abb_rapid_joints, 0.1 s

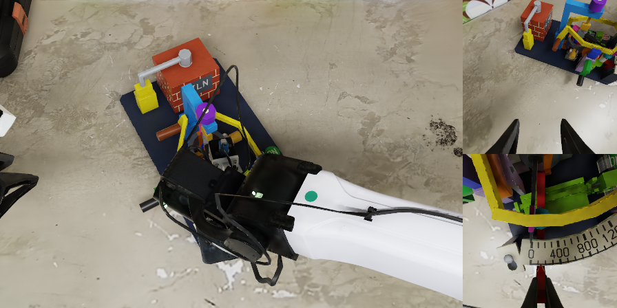R joints 60 101 78 -55 11 47, 207 -2 95, 25 7 -97, 21 -98 -2, 10. L joints 14 58 50 -48 37 43, 261 268 185, 56 -47 -68, -64 -76 0, 43. Camera 11 17 709, 46 -3 -89, -3 -100 2
T_ROB_R: MoveAbsJ [59.6,101.2,77.6,-55.0,11.2,47.0], vmax, fine, tool0;
T_ROB_R: g_MoveTo 9.9;
T_ROB_L: MoveAbsJ [14.2,58.4,49.9,-48.4,36.8,42.8], vmax, fine, tool0;
T_ROB_L: g_MoveTo 42.9;

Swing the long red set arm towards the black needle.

T_ROB_R: MoveAbsJ [60.8,103.6,81.6,-57.8,12.7,51.1], vmax, fine, tool0;
T_ROB_R: g_MoveTo 5.6;
T_ROB_L: g_MoveTo 43.6;
